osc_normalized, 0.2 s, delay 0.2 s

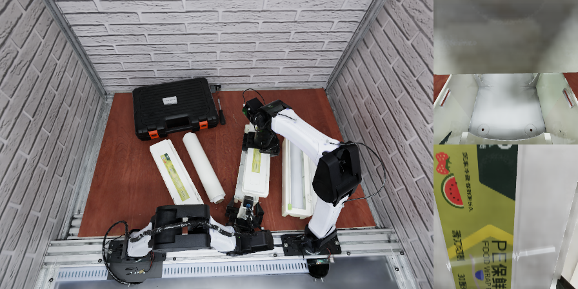R 317 -141 117, 1 -2 -100, -19 -98 1, 88. L 158 -85 25, 93 -19 -32, -20 -98 0, 84. Camera -98 44 878, 51 -3 -86, -4 -100 1

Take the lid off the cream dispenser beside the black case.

[0.000, -0.022, 0.028, -0.006, -0.005, -0.006, 0.04, 0.000, 0.000, 0.000, 0.000, 0.000, 0.000, 0.12]
